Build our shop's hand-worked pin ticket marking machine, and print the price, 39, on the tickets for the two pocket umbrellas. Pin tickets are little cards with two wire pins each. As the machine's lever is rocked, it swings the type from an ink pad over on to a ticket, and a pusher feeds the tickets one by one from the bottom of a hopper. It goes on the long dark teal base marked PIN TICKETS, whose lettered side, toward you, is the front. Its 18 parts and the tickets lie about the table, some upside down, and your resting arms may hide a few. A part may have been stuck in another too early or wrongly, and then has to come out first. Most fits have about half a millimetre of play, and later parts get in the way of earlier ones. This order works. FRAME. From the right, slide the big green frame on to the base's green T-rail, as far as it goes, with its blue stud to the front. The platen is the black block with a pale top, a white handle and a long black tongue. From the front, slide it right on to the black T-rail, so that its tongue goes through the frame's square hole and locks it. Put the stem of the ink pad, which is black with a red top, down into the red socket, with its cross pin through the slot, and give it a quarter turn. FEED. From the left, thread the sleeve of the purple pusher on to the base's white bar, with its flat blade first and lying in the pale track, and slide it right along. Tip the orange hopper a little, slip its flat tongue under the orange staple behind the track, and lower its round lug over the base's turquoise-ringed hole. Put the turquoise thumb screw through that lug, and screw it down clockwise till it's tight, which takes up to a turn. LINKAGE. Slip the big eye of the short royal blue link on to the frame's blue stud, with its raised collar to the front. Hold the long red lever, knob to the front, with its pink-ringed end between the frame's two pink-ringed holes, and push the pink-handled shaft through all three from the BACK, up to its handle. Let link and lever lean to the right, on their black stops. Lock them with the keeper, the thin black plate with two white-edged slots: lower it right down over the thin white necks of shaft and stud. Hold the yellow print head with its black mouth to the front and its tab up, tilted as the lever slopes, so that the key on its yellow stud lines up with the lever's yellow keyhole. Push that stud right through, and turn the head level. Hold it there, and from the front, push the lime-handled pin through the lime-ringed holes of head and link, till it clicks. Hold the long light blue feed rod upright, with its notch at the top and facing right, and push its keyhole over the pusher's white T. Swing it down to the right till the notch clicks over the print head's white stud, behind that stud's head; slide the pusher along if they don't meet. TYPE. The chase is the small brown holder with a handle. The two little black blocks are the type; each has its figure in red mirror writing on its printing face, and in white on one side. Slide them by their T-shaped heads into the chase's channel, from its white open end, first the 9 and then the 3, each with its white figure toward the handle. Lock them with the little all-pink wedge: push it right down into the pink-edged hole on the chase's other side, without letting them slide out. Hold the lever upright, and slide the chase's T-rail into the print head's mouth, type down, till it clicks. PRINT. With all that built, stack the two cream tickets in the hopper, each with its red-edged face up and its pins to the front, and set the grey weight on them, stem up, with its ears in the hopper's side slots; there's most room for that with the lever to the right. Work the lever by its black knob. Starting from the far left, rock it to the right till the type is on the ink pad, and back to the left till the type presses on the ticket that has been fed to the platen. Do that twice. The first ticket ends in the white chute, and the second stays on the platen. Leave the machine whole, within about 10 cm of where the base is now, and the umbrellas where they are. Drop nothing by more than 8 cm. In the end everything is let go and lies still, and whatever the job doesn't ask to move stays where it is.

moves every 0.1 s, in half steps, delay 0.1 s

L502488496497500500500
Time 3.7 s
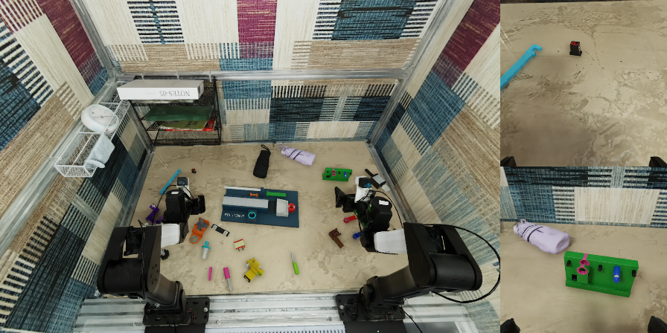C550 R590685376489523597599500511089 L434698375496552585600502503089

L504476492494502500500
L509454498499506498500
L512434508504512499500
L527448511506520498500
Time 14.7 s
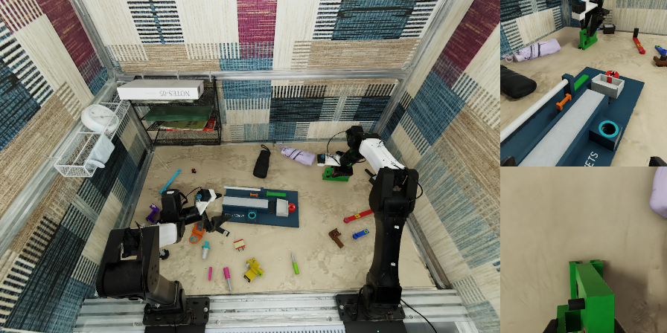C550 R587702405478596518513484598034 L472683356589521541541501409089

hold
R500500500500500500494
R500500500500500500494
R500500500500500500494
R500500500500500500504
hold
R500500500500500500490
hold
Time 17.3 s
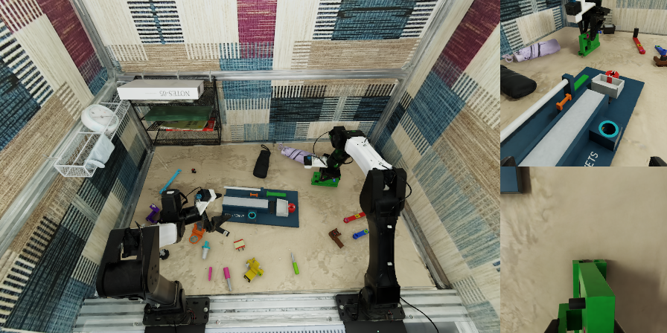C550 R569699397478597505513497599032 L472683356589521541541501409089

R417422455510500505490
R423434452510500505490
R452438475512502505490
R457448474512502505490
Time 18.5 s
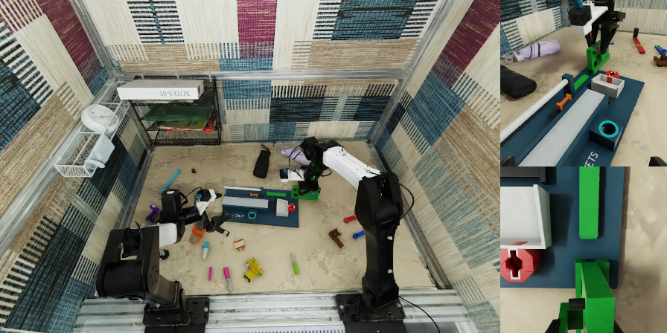C550 R547699380478598501510502599031 L472683356589521541541501409089

R482484491508500506490
R482486491506498508490
R482492491505498506490
R481498490504496507490
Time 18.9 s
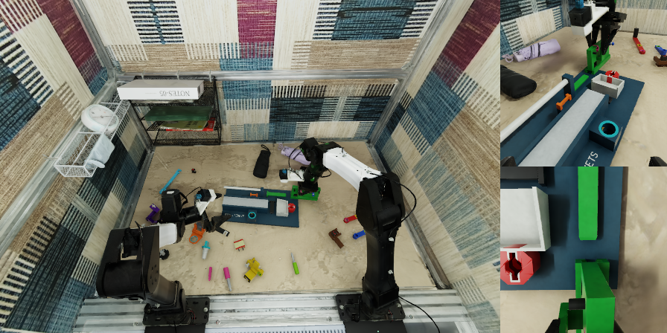C550 R546699380479598502511500599031 L472683356589521541541501409089

R481502487502496506490
R483502486501496507490
R483502486500496506490
R483502486500496506490
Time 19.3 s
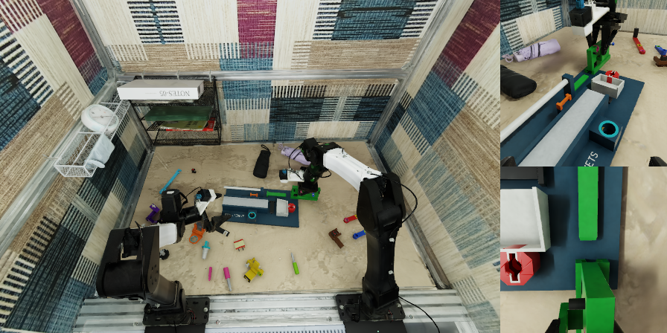C550 R546699380479598503511500599031 L472683356589521541541501409089

R481502487500496506490
R483502486500496506490
R483502486500496506490
R484502487500496506490
R487500488500496506490
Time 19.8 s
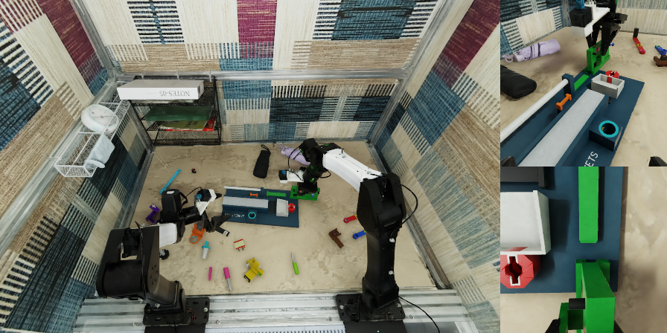C550 R546699379478598504511499599031 L472683356589521541541501409089

R488500489498496504490
R491500492
R494500492
R495500494
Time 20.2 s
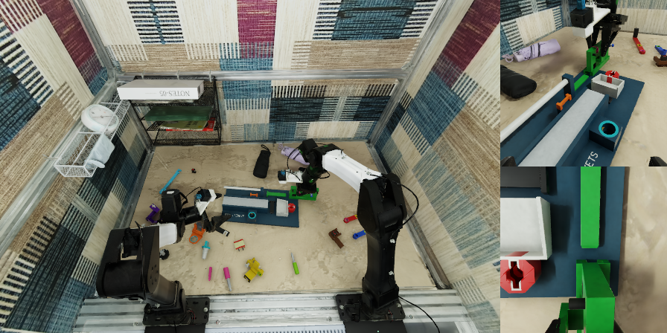C550 R545699379478597505510498599031 L472683356589521541541501409089

R496500493
R498500494
R499500496
R502498496
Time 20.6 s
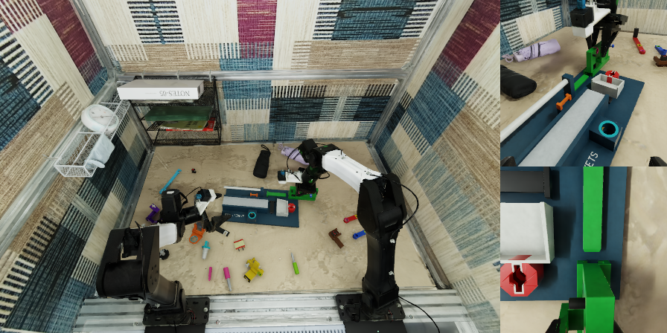C550 R544699379476597504510498600031 L472683356589521541541501409089

R502498496
R503500497
R504500499
R506500500
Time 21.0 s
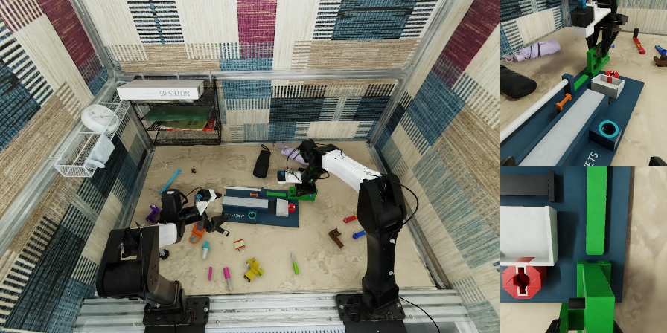C550 R543699378475597503509499600031 L472683356589521541541501409089

R506500500
R506500500
R506500500
R501500502502502499490
R497500503503504497490
R497502503
R497500503
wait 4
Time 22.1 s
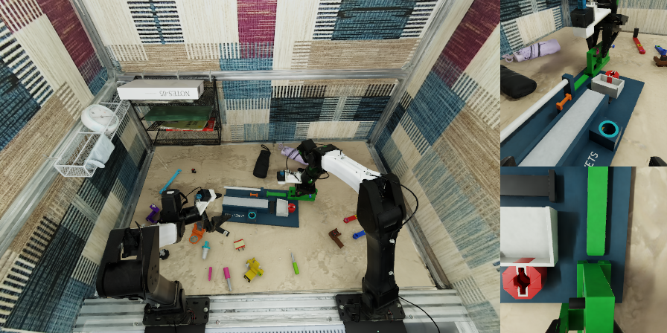C550 R543699378476597503509499600031 L472683356589521541541501409089

hold
hold
hold
hold
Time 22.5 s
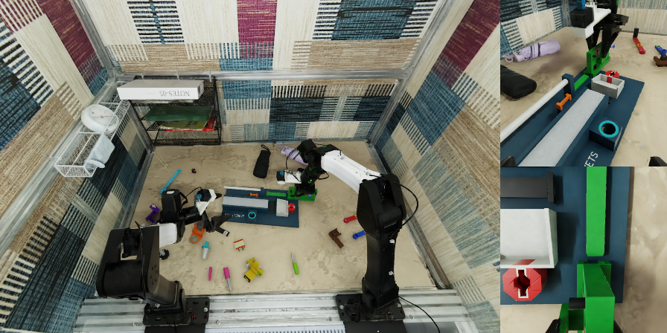C550 R543699378476597504511499599031 L472683356589521541541501409089

hold
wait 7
R500500503502500499508
hold
R498502501
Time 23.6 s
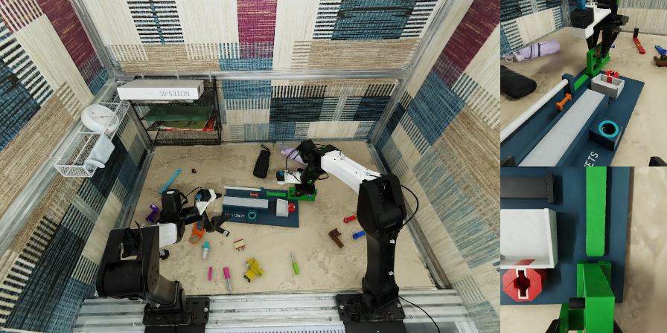C550 R543699378477597504510498599031 L472683356589521541541501409089

R497500503
R494500502
R491500502
R487500503
R485500504
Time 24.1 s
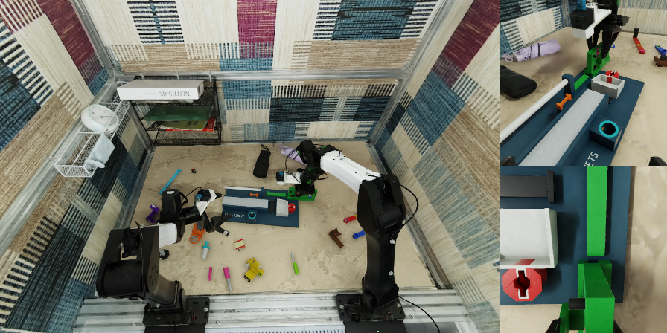C550 R543699378478597505510498599031 L472683356589521541541501409089

R483500504
R480500507
R480500507
R479500510
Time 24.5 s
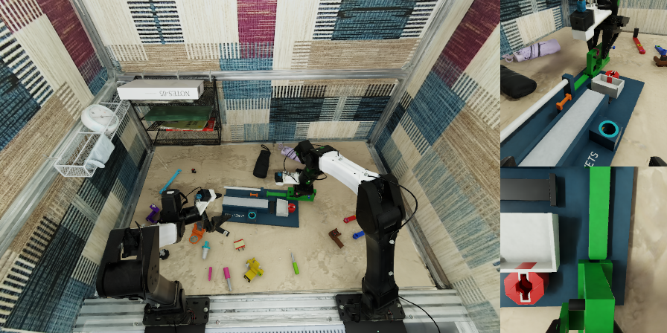C550 R541699378479598505510497599030 L472683356589521541541501409089

R479500512
R476500512
R478500511
R479500510501500507500
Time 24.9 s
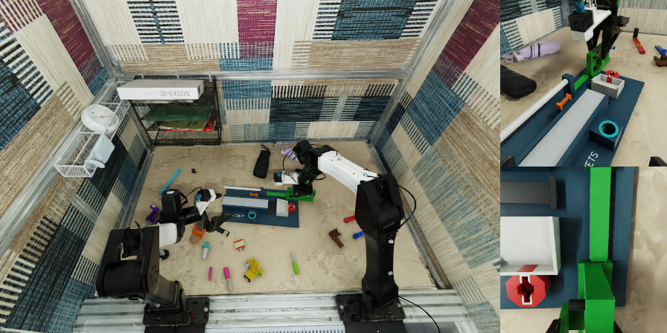C550 R541699378480598505511498599030 L472683356589521541541501409089

R479500510501498507500
R479500510501498507500
R479500510501498507500
R479500510501498507500
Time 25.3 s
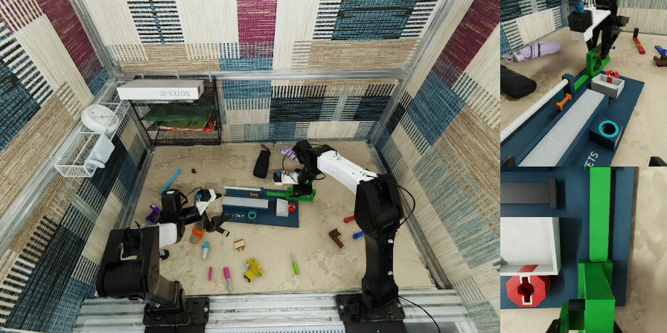C550 R541699378480598504511498599030 L472683356589521541541501409089

R481500508502498509500
R481500508504498507500
R481500508504498507500
R481500508504498507500
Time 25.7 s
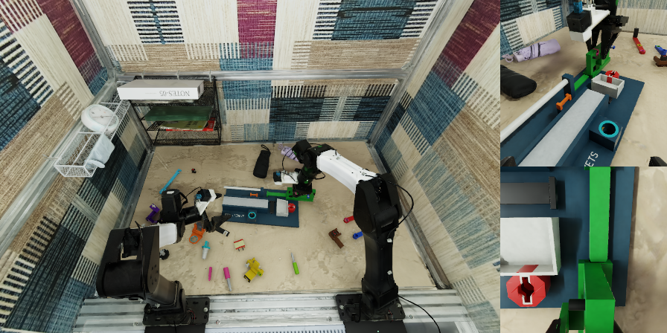C550 R541699378481598503512499599030 L472683356589521541541501409089

R481500508504498507500
R481500508504498507500
R481500508504498507500
R481500508504498507500
R481500508504496507500
R481500508504496507500
R491500508502496506500
R497500505
R502500506501498504500
R508502504
R511502504500498503500
R517502504
R519502504
R519502504
R519502504
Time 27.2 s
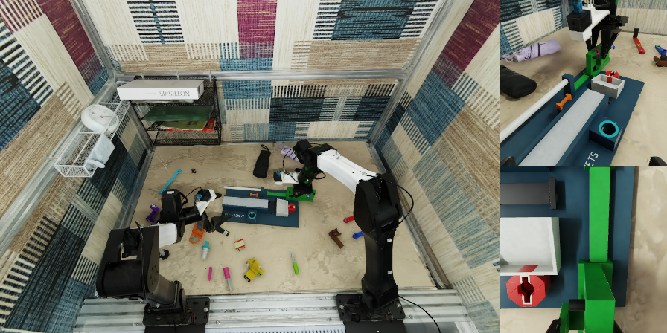C550 R541699378479598503511500599030 L472683356589521541541501409089

R519500504
R518500503
R517500501
R516502500
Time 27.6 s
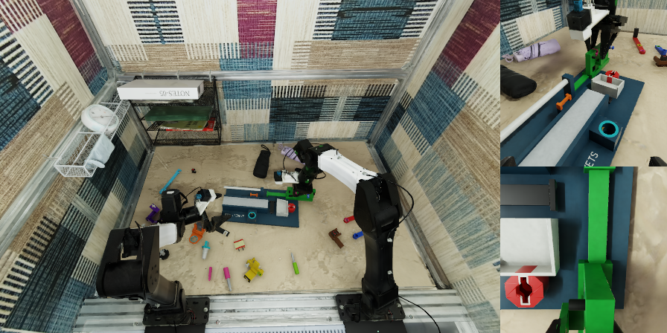C550 R541699378478597503510500600030 L472683356589521541541501409089

R514502498
R514502498
R513502500
R513502500
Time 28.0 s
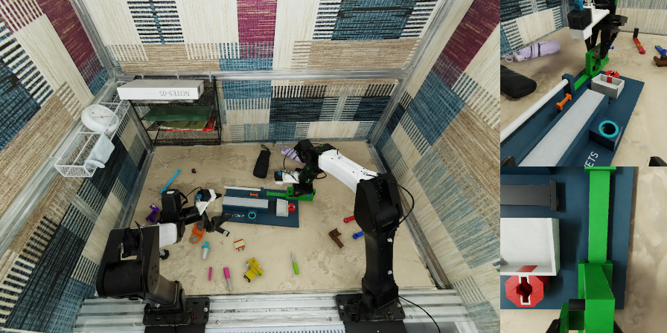C550 R541699378477597502509500600030 L472683356589521541541501409089

R513502500
R513502500
R512502498
R512502498
R512502498
R512502498
R512502498
R511502501
R511500504
R511500504
R511500504
R511500504
R511500504
R511500504
R508500504
R507500505
R504500505
